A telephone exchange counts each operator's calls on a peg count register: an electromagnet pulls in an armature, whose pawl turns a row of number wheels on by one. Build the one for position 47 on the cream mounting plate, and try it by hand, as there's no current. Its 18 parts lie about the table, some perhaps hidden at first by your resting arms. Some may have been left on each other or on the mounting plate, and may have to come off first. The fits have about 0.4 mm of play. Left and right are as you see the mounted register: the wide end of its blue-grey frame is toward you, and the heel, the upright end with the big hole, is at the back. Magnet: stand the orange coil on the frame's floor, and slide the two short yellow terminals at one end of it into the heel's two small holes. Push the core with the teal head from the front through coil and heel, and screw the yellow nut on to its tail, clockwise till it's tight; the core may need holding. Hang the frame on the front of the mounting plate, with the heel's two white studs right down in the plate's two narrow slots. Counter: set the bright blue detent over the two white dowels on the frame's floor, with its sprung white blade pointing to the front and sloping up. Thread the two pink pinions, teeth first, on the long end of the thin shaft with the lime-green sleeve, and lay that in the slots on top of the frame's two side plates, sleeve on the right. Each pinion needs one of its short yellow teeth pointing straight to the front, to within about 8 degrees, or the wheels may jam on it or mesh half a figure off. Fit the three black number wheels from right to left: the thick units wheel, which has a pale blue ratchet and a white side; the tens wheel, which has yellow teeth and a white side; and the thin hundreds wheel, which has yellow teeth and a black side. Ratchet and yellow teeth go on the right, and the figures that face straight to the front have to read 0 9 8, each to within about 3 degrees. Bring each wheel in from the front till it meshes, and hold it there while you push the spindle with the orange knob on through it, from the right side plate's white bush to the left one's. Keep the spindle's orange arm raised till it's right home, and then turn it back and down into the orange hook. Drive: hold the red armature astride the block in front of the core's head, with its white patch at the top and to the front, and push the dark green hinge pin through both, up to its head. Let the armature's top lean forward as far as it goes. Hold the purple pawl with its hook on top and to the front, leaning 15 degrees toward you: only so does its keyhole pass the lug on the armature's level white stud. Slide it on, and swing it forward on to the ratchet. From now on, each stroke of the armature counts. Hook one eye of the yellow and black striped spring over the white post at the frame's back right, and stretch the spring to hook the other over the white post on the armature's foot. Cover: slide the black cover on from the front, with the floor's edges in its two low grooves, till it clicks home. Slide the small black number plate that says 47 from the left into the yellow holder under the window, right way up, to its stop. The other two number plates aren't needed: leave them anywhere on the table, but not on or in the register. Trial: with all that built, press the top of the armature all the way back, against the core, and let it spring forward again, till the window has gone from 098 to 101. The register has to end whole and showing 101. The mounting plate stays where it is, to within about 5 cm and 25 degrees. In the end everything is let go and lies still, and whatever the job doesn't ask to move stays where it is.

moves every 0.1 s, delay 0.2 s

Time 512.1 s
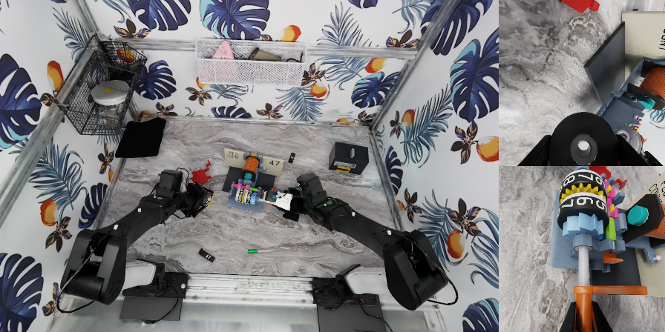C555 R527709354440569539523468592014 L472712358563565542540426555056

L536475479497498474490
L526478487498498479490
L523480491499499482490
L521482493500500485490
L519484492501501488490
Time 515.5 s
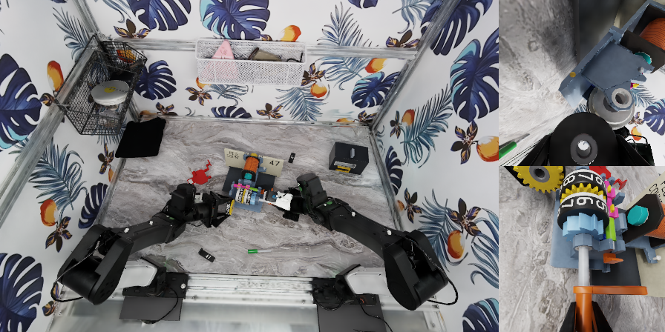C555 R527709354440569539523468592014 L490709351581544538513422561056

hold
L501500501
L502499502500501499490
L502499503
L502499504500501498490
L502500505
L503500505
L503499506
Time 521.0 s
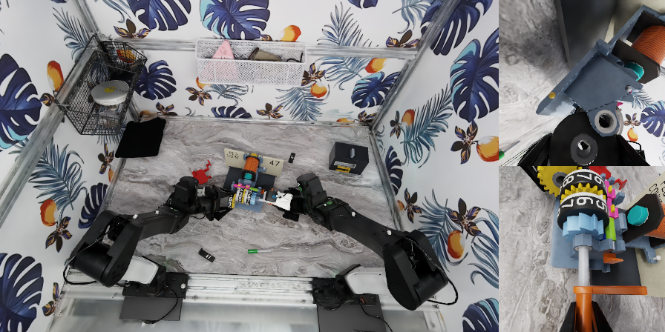C555 R527709354440569539523468592014 L492708357583542538512422561056

L499502498
L499502497
L499502497
L499502497
L499504497
L499505497
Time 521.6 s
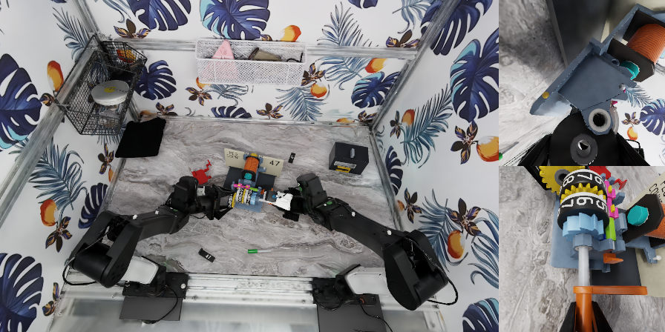C555 R527709354440569539523468592014 L492707357583541538512421560056

L500504498
L500504500
L501504501
L501504502
L502504503
L502504504
L502503505
L502502506
L502501506
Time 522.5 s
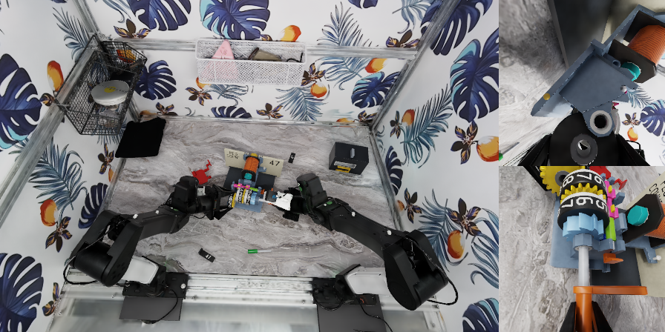C555 R527709354440569539523468592014 L492708357582542538512422561056

L502501506
L502501505
L502500505
L502500504
L502500504
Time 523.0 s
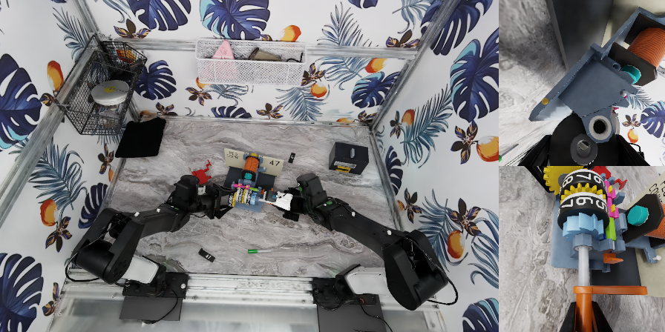C555 R527709354440569539523468592014 L492708358582543538512422562056

L502500504
L502500504
L502500504
L501499504
L501498505
L501496504
L501496504
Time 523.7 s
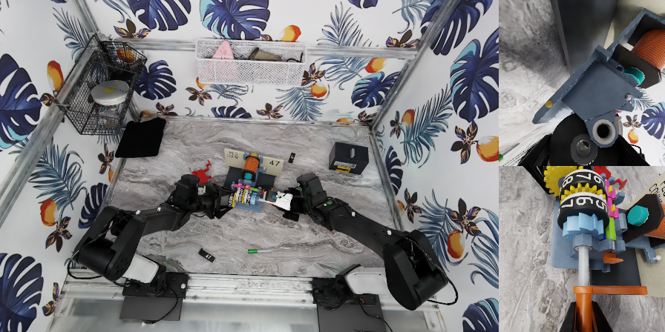C555 R527709354440569539523468592014 L492709358582544536513423563056

L501495504
L501495504
L501495504
L501496504
L501495503
L502496503
L502495503
L502496503
L502496504
L502495505
L502495506
L502495506
L502494506
L502494506
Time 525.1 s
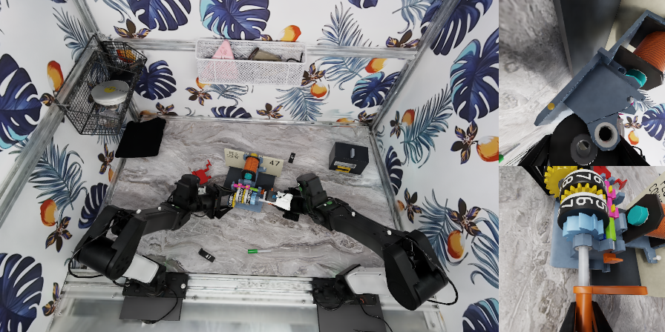C555 R527709354440569539523468592014 L492710358582544536513424564056

L502493506
L502493506
L502493506
L502493506
L502493506
L502493506
L502493506
L502493506
L502493506
L502493506
L502493506
L502493506
L502493506
L501493504
L501493503
L501493502
L500493501
L500493500
L500493499
L499493499
L499494499
L499494499
L498493500
L499494500
L499493501
L500494501
L500494502
L500493502
L500493503
L500493503
L501493502
L501494502
L501494502
L500493503
L500494502
L501494502
L501494502
L501494502
L500494502
L500495502
L501495502
L500503497
L499511494494501502490
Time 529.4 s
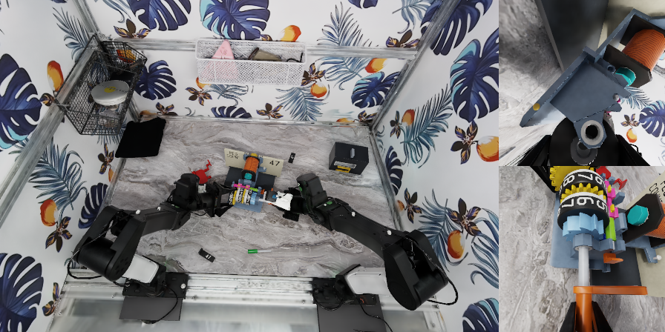C555 R527709354440569539523468592014 L493706361583540540511419558056

L499512494493501502490
L499512494493501502490
L499511494494501502490
L499511494494501501490
L499509495495501501490
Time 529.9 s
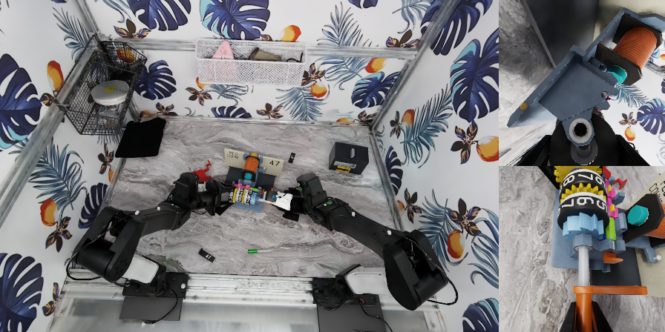C555 R527709354440569539523468592014 L493706361583540539511420559056

L500507496497501501490
L500504497
L500502498
hold
hold
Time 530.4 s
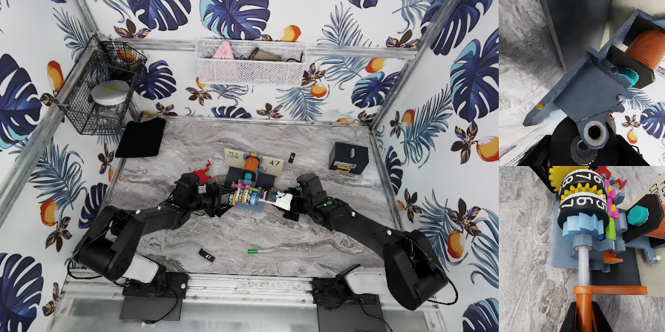C555 R527709354440569539523468592014 L492708359582543537513423562056

hold
L500500500
L501500501
L501500502
L501500502500501499490
L501498503
L501496503
L501495503
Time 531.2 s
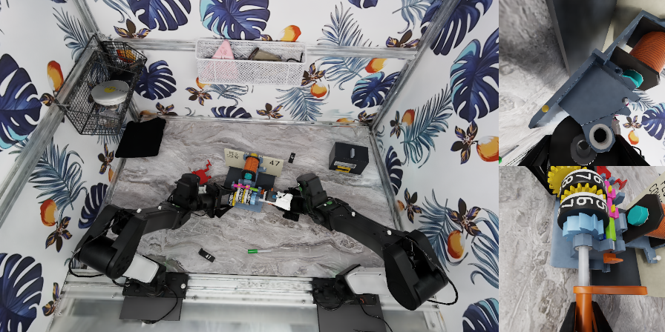C555 R527709354440569539523468592014 L492710359582544536513424563056

L501494503
L501494504
L501494504
L501495503
L501496503
L501497502
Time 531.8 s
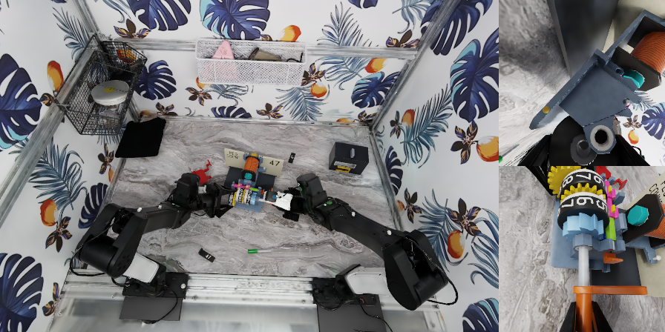C555 R527709354440569539523468592014 L492709360583544536513423563056

L501497502
L501497502
L501497502
L501497502
L501498501
L501498501
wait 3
L500499502
L501499503
L501500503499500500490
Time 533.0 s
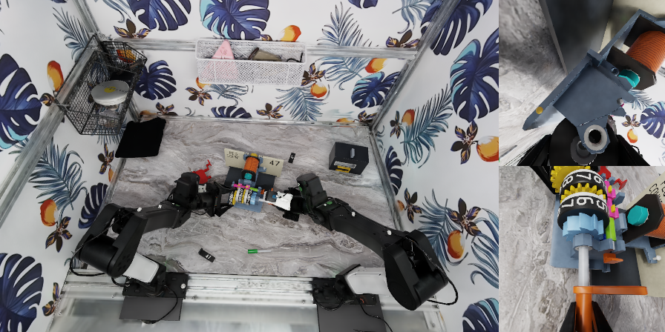C555 R527709354440569539523468592014 L493708360583543536513423562056

L501501503
L500502503
L500502502
L500503501
L500503501
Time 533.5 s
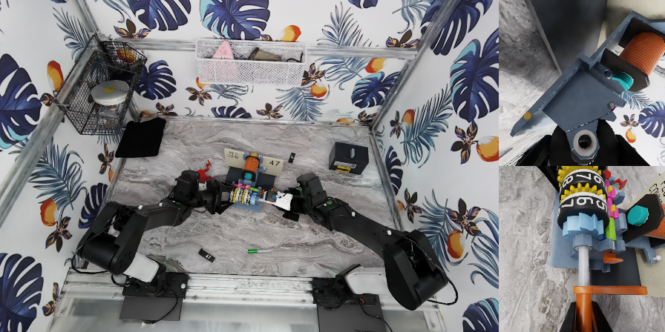C555 R527709354440569539523468592014 L493708362583542537512422561056

L500504500
L500504500
L500505501
L500504502
L500505500
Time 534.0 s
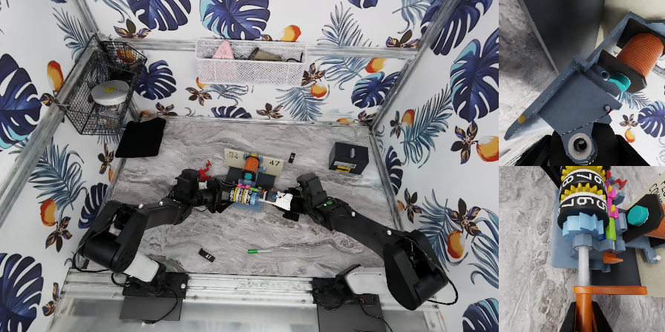C555 R527709354440569539523468592014 L493707363583541537512422561056

L499505499
L499505499
L499505499
L499505499
L499505499
L499505499
L499505499
L499505499
L499505499
L499505499
L499505499
L499505499
L499505499
L499505499
L499504499
L500503499499499502490
L500502498500499502490
L500501498
L500501496
L500501495
L499501493
L499501492
L499503491
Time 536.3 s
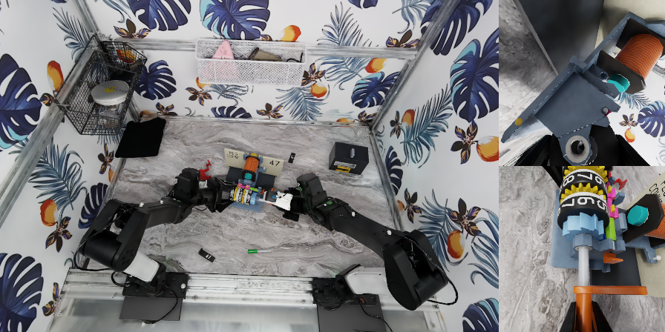C555 R527709354440569539523468592014 L493707364583542536512422561056

L499504492
L499505492
L499506492498500501490
L499506492
L499506491
L499506492
L499506492
L499506492
L499505492
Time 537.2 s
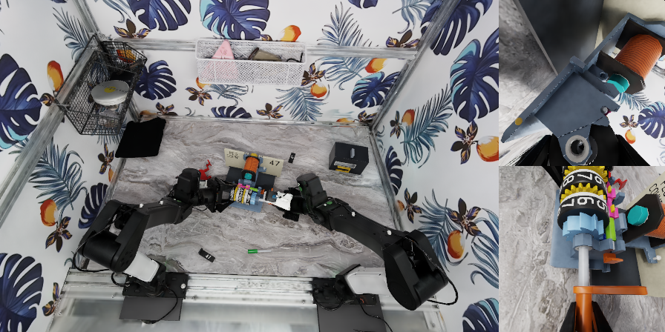C555 R527709354440569539523468592014 L493707363583542537512422561056

L499504494
L500502496
L500501498
L500501498
hold
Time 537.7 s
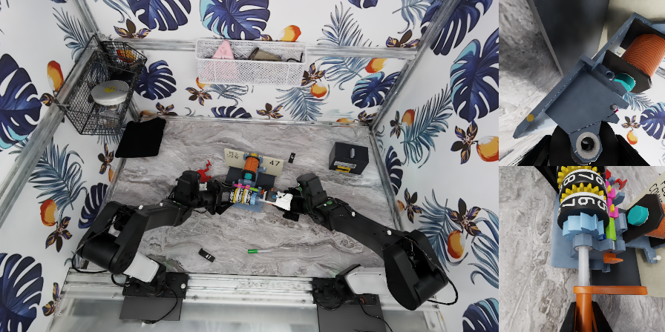C555 R527709354440569539523468592014 L493708362582543537513422561056

hold
hold
hold
hold
hold
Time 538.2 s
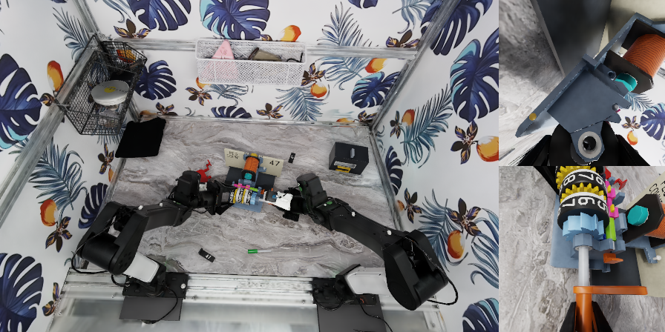C555 R527709354440569539523468592014 L493709362582544537513423562056

hold
L500500500
L500500500499500500490
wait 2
L501500501
L501499502
L501499502499500500490
L501499502
L501499502
L501498503
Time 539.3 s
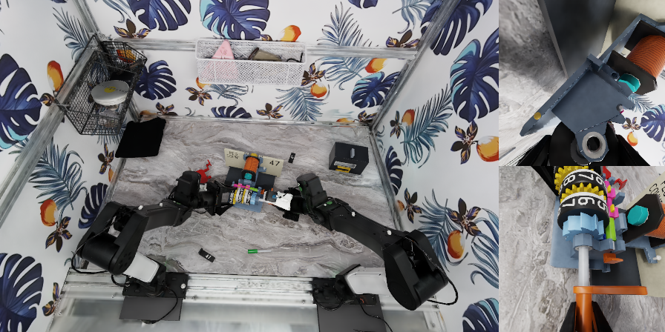C555 R527709354440569539523468592014 L493709361582545536513424564056

L501498503
L501498503
L501498503500500500490
L501498503
L500498503
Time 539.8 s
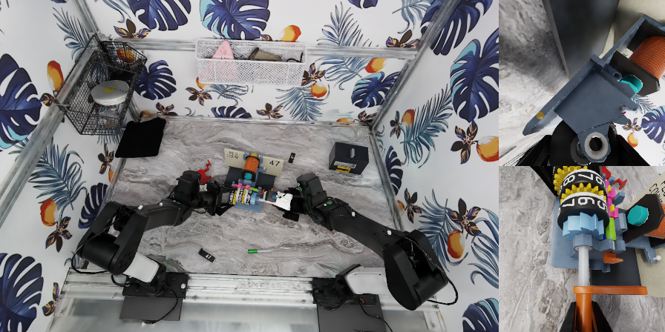C555 R527709354440569539523468592014 L493710361582545535514425565056

L500498503
L500498503
L501498503
L501498503
L500498503
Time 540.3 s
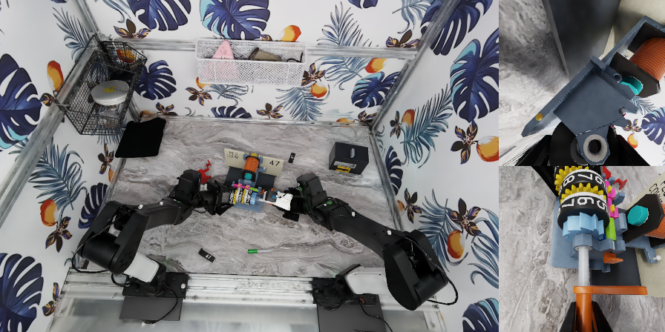C555 R527709354440569539523468592014 L493710361582546535514426565056

L500498503
L500497503
L500497503
L500497503
L500498503
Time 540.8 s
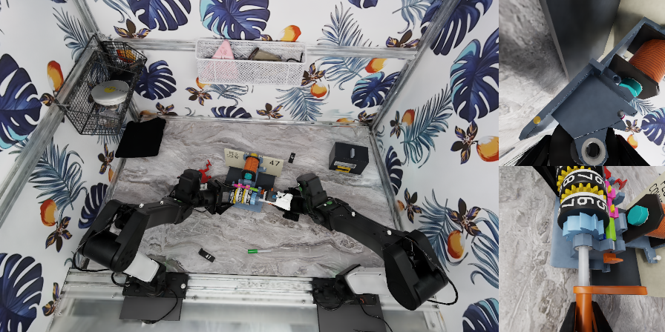C555 R527709354440569539523468592014 L493710362582546535514426565056

L500498502
L500498502
L500498502
L500498502
L500498501
L500498501
L500498501
L500498501
L500498501
L500498501
L500498501
L500498501
L500498501
L500498501
L500498501
L500498501
L500497502
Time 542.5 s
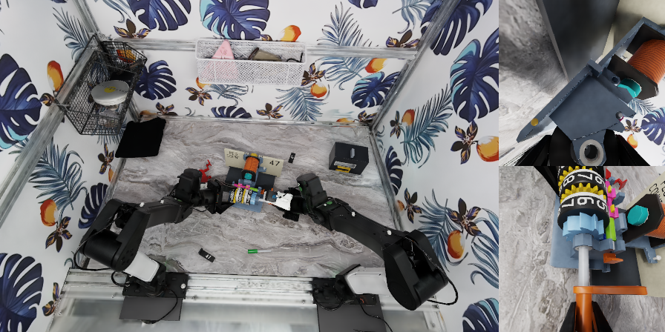C555 R527709354440569539523468592014 L493710362582546535514426565056

L500497502
L500496502
L501496503
L501496503
L501496502
L500496503
L500496503
L501496503
L501496502
L501496502
L500496503
L500496502
L500496502
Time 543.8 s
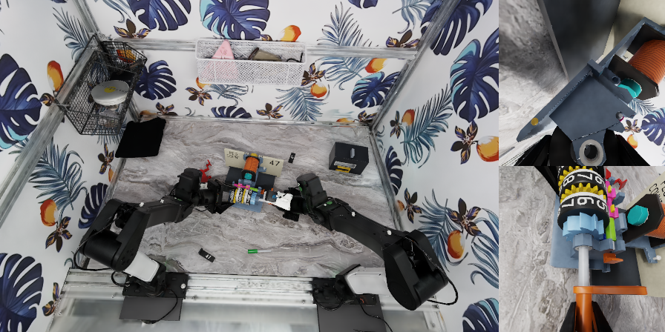C555 R527709354440569539523468592014 L493710362582546534514426566056

L501497502
L500497502
L500497502
L500497502
L500497502
L500497502
L501497502
L500497502
L500497502503500499490
L500497501503500499490
L501497501503500499490
L501497500504500499490
L501497500504500499490
L500497500504500499490
L500497499505500499490
L500497499505500498490
L500498499505500498490
L500498498504499499490
L500499498504499499490
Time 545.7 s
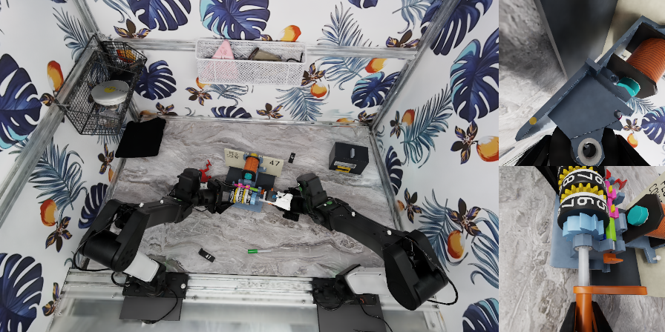C555 R527709354440569540523468592014 L493709362582545535514425565057

L500500498503499499490
L500504496
L500505495
L500505495
L500505495
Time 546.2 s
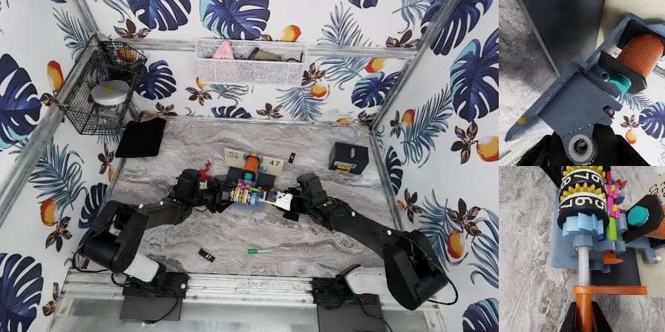C555 R527709354440569539523468592014 L493707363583542538512421561057

L500505496
L500505496
L500505496
L499505496
L499505496
L499505496
L500505496
L500505496
L500505496
L499505496
L500505496
L500505496
L500505497
L500505497
L500505497
L500505498
L500506499
L500506499
L500506499
L500506499
L500506499
L500506499
L500505499
L500504499
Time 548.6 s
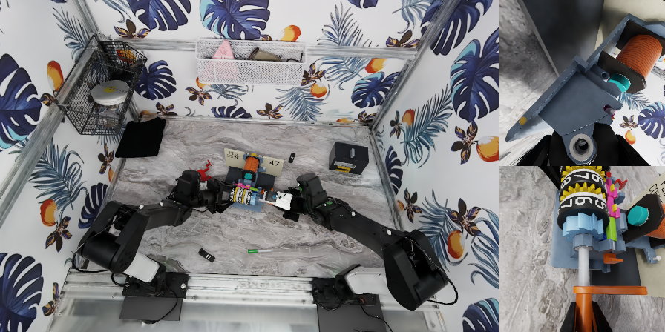C555 R527709354440569539523468592014 L493708363582542538512421561057

L500503499
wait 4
R498500500
R496500500
R495500501
R494500502
R493500502
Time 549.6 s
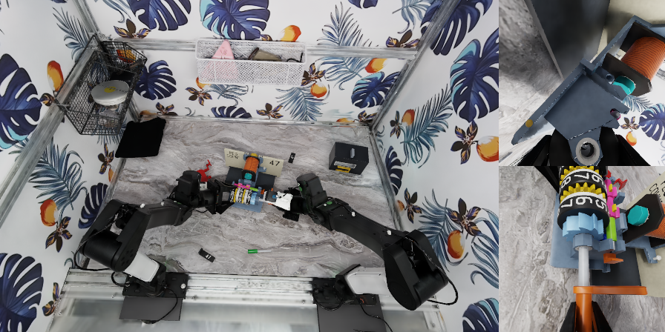C555 R527709354440570539523468592014 L493709363582543538512422562057

R492500503 L500499500
R491500503
R490500503 L501498501
R490500503 L501498502
R489500504 L501497502
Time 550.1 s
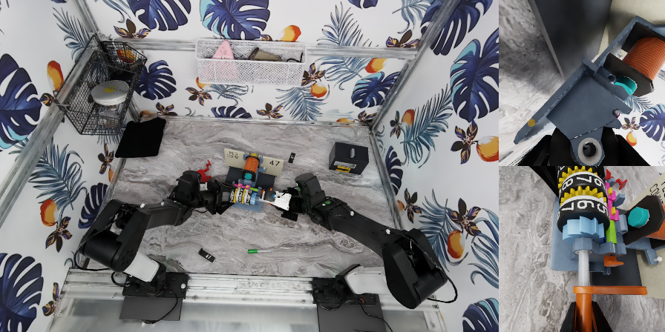C555 R526709354440570540524468592014 L493709362582543537512423562057

R487500504 L501497502
R485500504 L501497502
R485500505 L501497501
R485500505 L501497501
R485499505502498502490 L501497501
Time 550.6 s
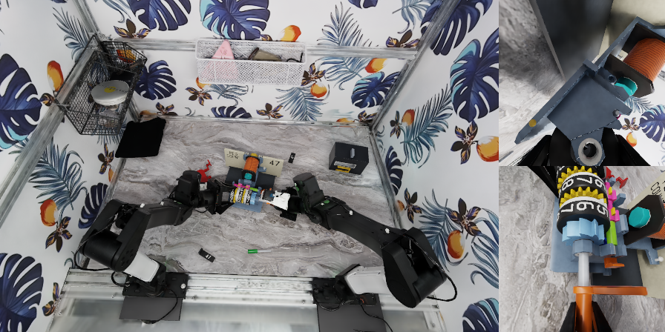C555 R526709354442571540524469592014 L493709363582543537512423563057

R485498505503498502490 L501497501
R485497505503498502490 L501497501
R485498505503498503490 L501498501
R485498505502498503490 L501497501
R485498505502498503490 L501497501
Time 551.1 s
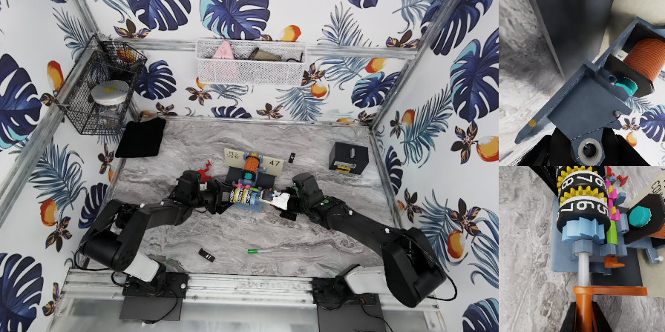C555 R526709354443572540524469592014 L493709363582543537512423563057

R485498505502498503490 L501497501
R485498505502498503490 L501498501
R485498505503498503490 L501498501
R485498505503498503490 L501497501
R485498505503498503490 L501498501
R485499505502498503490 L501497501
R488499504502498503490 L501498501
R491499504503497503490 L501498501
R492499503503497502490 L501497501
R495501503502498502490 L501497501
R498501502502498502490 L501497502
R497501502502498502490 L501497502
R497501502502498502490 L501497502
R496501501502497502490 L501497502
R496501501502497502490 L501497502
R496501501502497502490 L501497502
R496501501503497502490 L501497502
R496500501503497501490 L501497502
R496500501502498501490 L501497502
R497500502502498500490 L501498501
R497500502502498500490 L501498501
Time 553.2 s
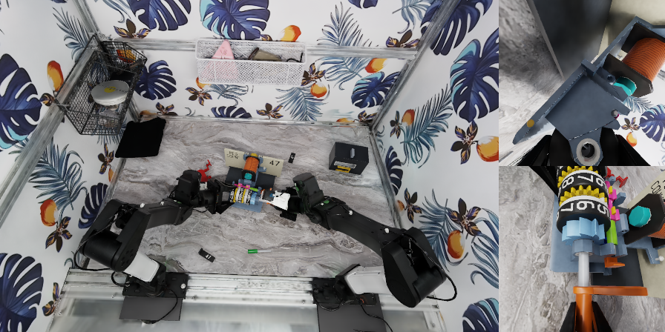C555 R526709354442571540525469592014 L493709363582543537513423562057

R497500502502498500490 L501497501
R497500502502498500490 L501498501
R497500502502498500490 L501498501
R497500502 L501498501
R497500502 L501498501
R497500502 L501498501
R497500502 L501498501
R497500502 L501497501
R497500502 L501497501
R497500502 L501498501
R497500502 L501498501
R498500502 L501498501
R500500501 L501498501
R501499501 L501498501
R502499501502498500490 L501498501
R501499500502498500490 L501498501
R501499500502498501490 L501498501
L501498501
L500498501
L500498501
L500498501
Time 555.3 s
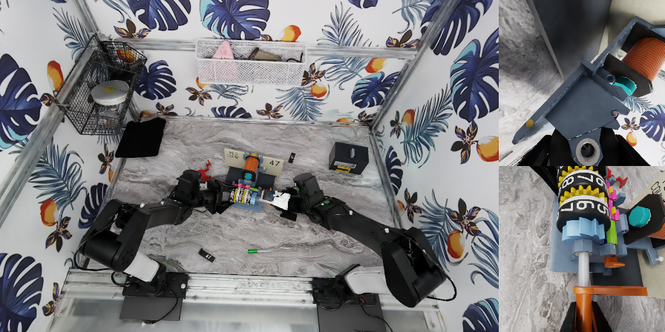C555 R526709354441570540524469592014 L493709363582543537513423562057

L500498501
L500498501
L500498501
L501498501
L500498501
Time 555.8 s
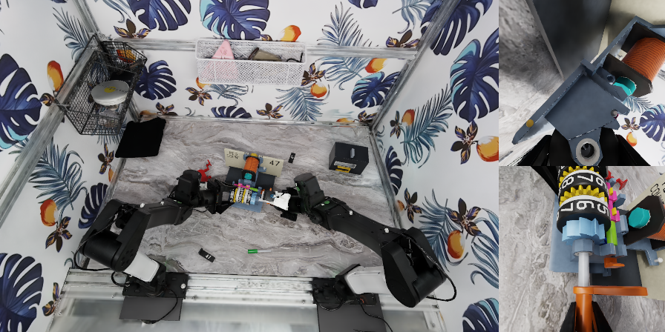C555 R526709355440570540523468592014 L493709363582543537513423562057

L500498501
L500498501
L500498501
L500498501
hold
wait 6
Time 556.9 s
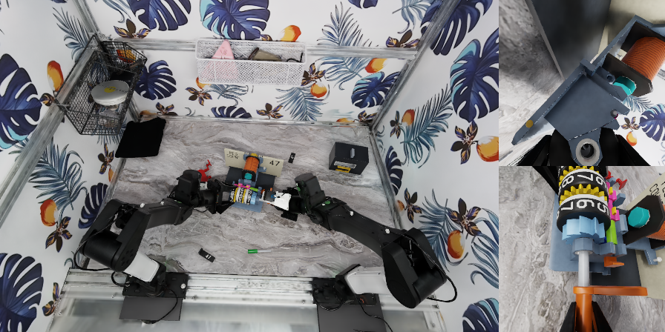C555 R526709354441570540523468592014 L493709363582543537513423562057

R499499500501500499490
hold
R499499500502500498490 L500498501501500499490
R500499500502500498490 L500498501
R500499500502500497490 L500498501
R500499500503500497490 L501499501
R500499501503500497490
R500499501502500497490
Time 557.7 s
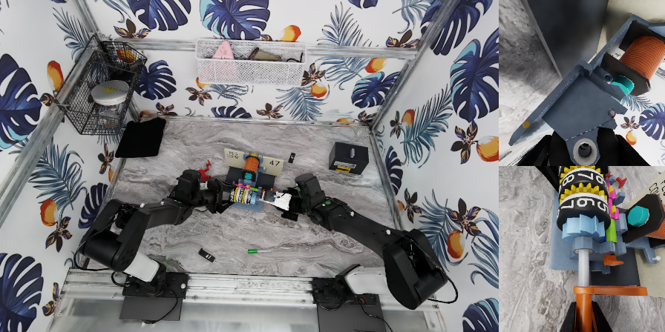C555 R527709354442570541523466591014 L493708363583542537512422561057

R500499501502500498490
R500499501502500498490
hold
hold
hold
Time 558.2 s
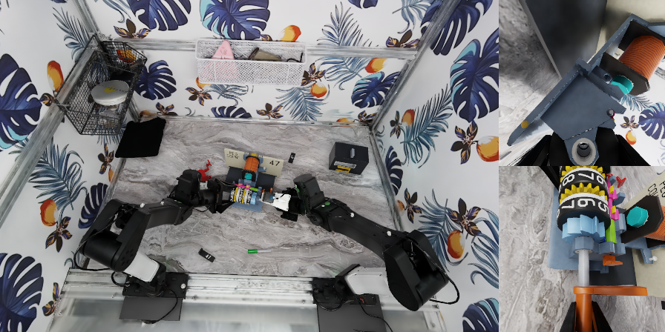C555 R527708354444571543522463590014 L493708363583542537512422561057

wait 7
R498500501
R495500501500501500490
R493500502
R491500502
R493501502
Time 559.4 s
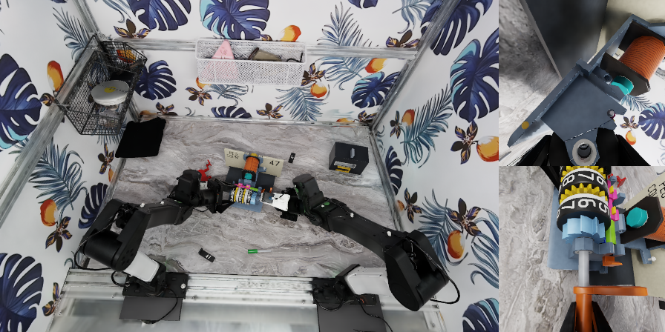C555 R526708355445571544521461590014 L494708363583542537512422562057

R494501502
R496501502
R496501502
R496501501
R496501502
R496501501
R497501501
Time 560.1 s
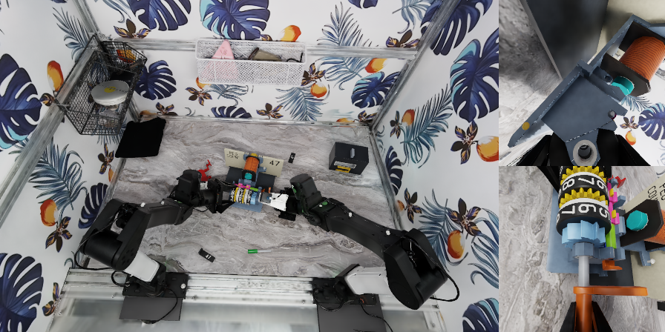C555 R525708355445571544522462590014 L494708363583542537512422562057

R498500501
R498500502
R498500501 L500498499
R499500501 L500498499
L500498499
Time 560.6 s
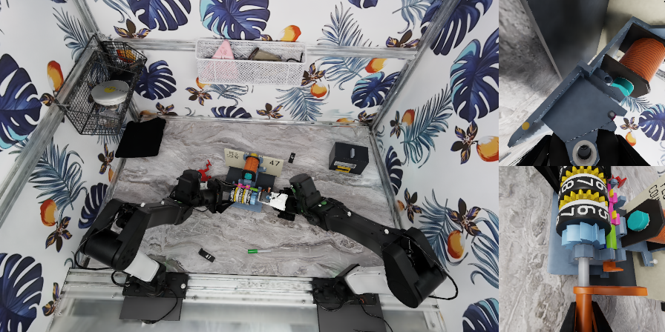C555 R524709355445571543523463590014 L493709363582543538512422562057

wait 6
R499500501
R496500502
R493500502
R490500502
R491499502
R494500502
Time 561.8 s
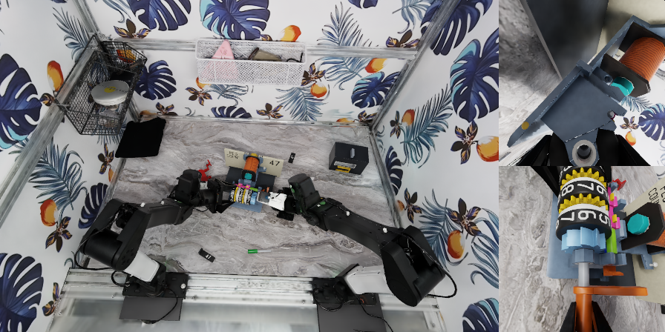C555 R523709355444571544522462590014 L493708363582543537512422562057

R498500501
hold
R498500500
R498500500
hold
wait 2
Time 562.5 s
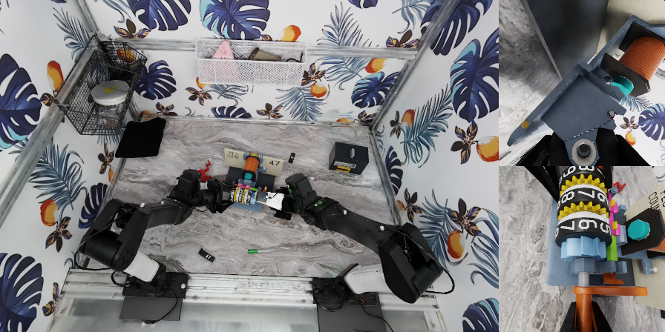C555 R522709356444571543522462590014 L493708363582542537512422562057

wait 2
R498500501
R496500501
R495500502
R494500502
R494500501
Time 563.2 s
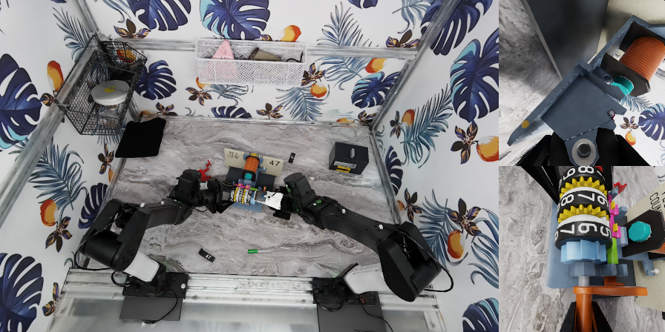C555 R521708356444571543522463590014 L493708363582543537512422562057

R494500501
R495500501
R497501501
R498501501
hold
